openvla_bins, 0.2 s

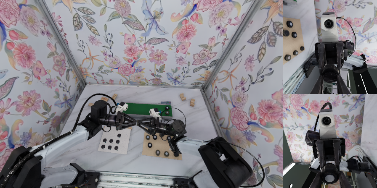R -5 155 619, -98 -22 1, -14 67 72, 28. L -41 151 616, 99 13 10, 16 -64 -75, 24. Camera 809, -1 -65 -76

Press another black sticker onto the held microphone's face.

128 128 128 127 129 129 59 133 129 129 128 128 128 55
